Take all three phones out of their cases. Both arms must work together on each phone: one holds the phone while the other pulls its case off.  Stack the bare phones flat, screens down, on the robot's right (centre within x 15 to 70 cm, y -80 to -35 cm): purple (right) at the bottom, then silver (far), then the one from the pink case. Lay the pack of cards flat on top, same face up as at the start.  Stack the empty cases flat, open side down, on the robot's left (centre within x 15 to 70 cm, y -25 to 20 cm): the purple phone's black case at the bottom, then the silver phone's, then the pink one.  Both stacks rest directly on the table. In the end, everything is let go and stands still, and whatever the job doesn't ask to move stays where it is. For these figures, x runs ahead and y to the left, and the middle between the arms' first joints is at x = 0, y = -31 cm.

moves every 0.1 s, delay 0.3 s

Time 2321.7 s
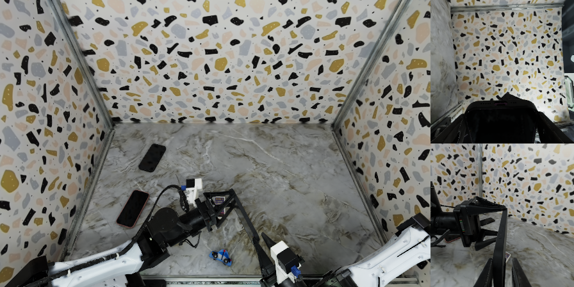C549 R526642300451498587587491548021 L514648329587489548493401492074

R498502499 L504502491
R498503499 L503501493
R498503499 L502500493
R498503499 L502500492
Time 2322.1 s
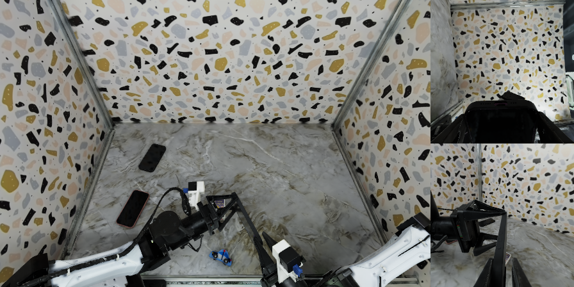C549 R526641300452498587587492548021 L515649326588490547493401492074

R498503499 L501500495
R498503499 L499500497
R498503499 L498499499
R498502499 L498499500
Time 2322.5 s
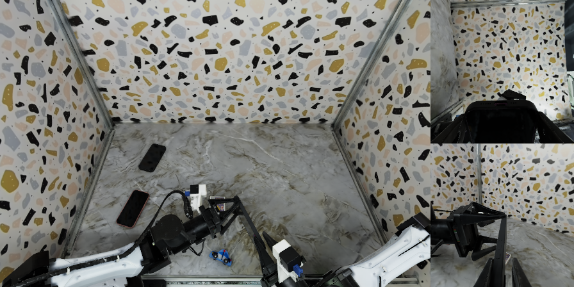C549 R526641300452498588588493548021 L517649324588490547494401491074

R498502499 L498499500
R498502499 L498499500
R498502499 L498499501
R497502499 L498499501
R497502499 L498499501
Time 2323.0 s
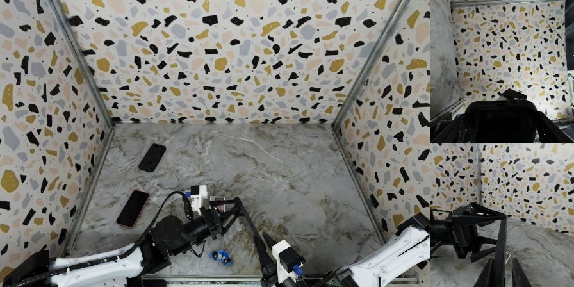C549 R526641300452498588588492547021 L517649323588491547494401491074

R498502499 L498499500
R498501499
R498501499
R498501499
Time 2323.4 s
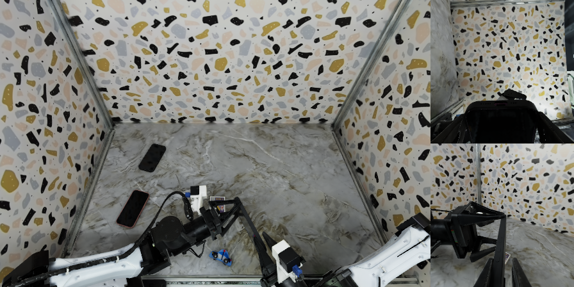C549 R526641300453498588588492547021 L517649323588490547494401491074

R498501499 L499500500499498500490
R498501499 L499501500499496500490
R498501499 L498501500499494500490
R498501499 L498502502499492500490
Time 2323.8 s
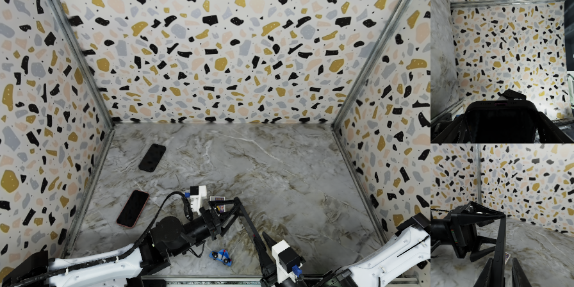C549 R526641300452498588588492547021 L517649323588490547494401491074

R498501499 L498502503499493500490
R498501499 L498502504499495501490
R498501499 L499501505500497501490
L500501503
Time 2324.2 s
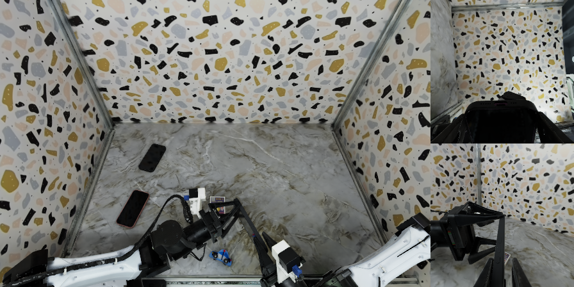C549 R526641300452498588588492547021 L517648322585490551493401491074

L500501502
hold
hold
hold
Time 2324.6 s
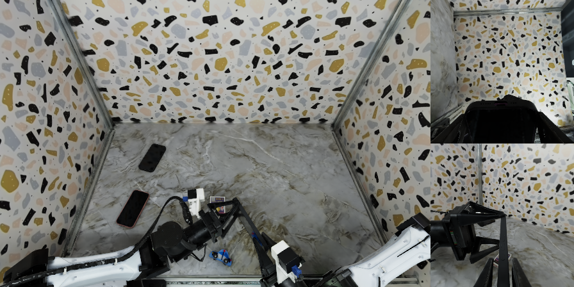C549 R526641300451498587587492548021 L516648322584490554494401492074

hold
hold
hold
hold
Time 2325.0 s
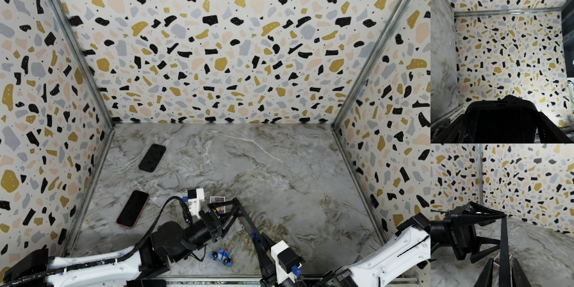C549 R526641300451498587587492549021 L516649322584491554494401491074

hold
R500500500500501500479
R501500500500501500479
R500500500500500500492
R499500499500500501492
R499500499500500500492
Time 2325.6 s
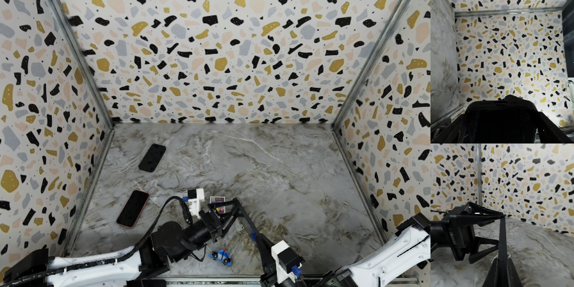C549 R526641300452498588587491548009 L516649322584491554495401491074

hold
hold
hold
hold
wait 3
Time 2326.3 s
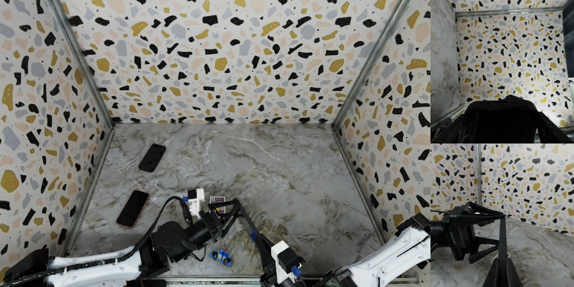C549 R526641300452498588588491547009 L516649322584491554495400492074

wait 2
L500498500
L500498500
L500498500
hold
L505497503500502499490
L509496506501503500490
L510496506501503499490
R498499499 L508497505
R496500498499497500492 L506498503500502500490
R496500497499496501492 L507497504
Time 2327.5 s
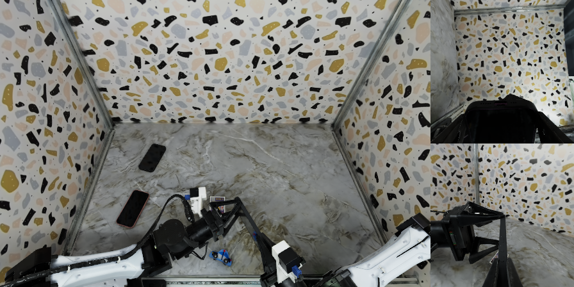C549 R527641301455497589589491545009 L518649324585491552495401491074

R495500496499496501492 L507497504
R495501495499496501492 L507498505500502500490
R493502494499495501492 L507499504
R493502494499495502492 L506500504
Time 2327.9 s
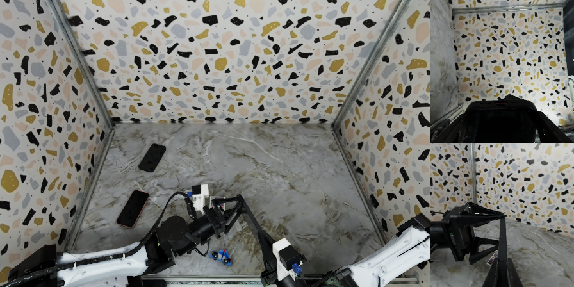C549 R528641302456497590590491543009 L519648325585490551494401491074

R493502493498495502493 L506500504
R493503492498495503493 L507501504
R492504492498494503493 L507501505499501502490
R492504491498494503493 L506502504
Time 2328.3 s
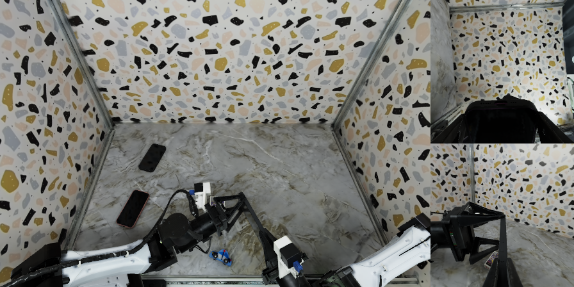C549 R528640303457497590590490542009 L520648326586489550493401491074

R491505491498494503493 L505502503
R491505490498494503493 L505503502
R491506490498493503493 L504503502
R491506490498493503493 L504504502
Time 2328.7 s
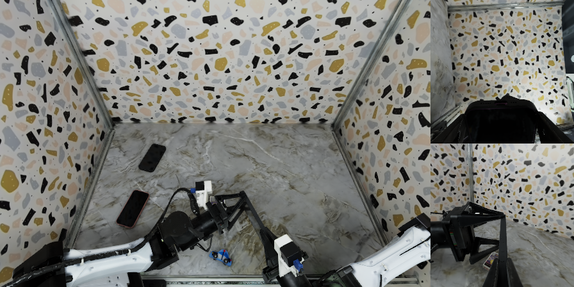C549 R529639303458497591590489541009 L521647327586489549492401490074

R491506490498494503493 L504504502
R491507490498494504493 L504504502
R491507490498493504492 L504505502499501503490
R491508490498493504493 L504505502499501503490
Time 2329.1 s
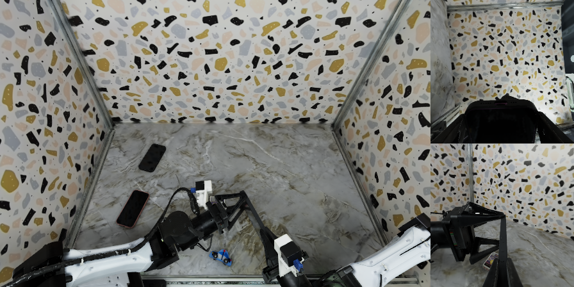C549 R529639303458497591590489541009 L521647327586488549492401490074

R491508490498493504493 L504505502498501503490
R491507490498494504493 L504505502
R491507490498493503493 L504505502
R491507490498493503493 L504505502
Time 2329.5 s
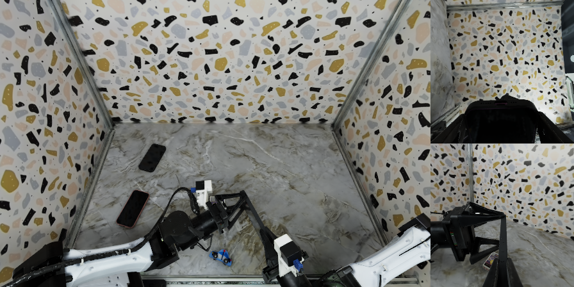C549 R529639303458497591590489541009 L521647327586488549492401490074

R491508490498493503493 L504505502
R491508490498493503493 L504505502
R491508490498493503493 L505505503
R491508490498493503493 L506505504498501503490
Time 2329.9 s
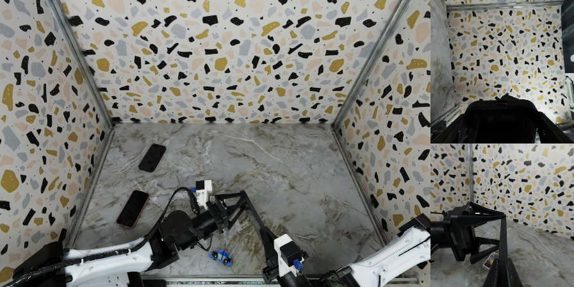C549 R529639303458497591590489541009 L521646327586488549492401490074

R491508490498494503493 L507505504498501503490
R491508490498493503493 L507505505498501502490
R491508489498493503493 L508504505
R491508489498493503493 L508504505
R490507488498493503493 L509504505498501503490
R489508487498492504493 L509504505498501503490
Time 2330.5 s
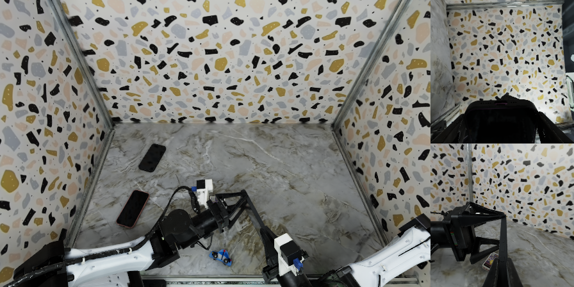C549 R529639304459497591591489540009 L522646327587488548492401490074

R489507487498492503493 L509503505498501503490
R489508486498492503493 L509503505498501503490
R488508486498492503493 L508504504498501503490
R488508486498492503493 L508504504498501502490
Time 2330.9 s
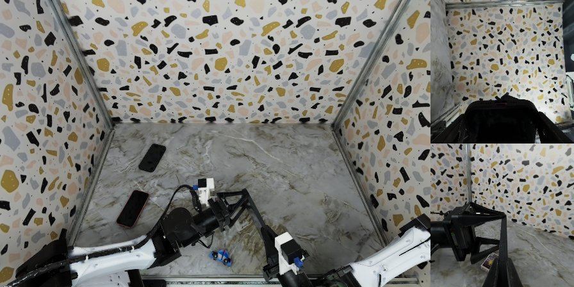C549 R530639304460497592591489540009 L522646328587488547492401490074

R488508485498491503493 L507504503498501502490
R488508485498491503493 L507504503
R488508485498491503493 L507504503498500503490
R488508485498491503493 L506504503498500503490
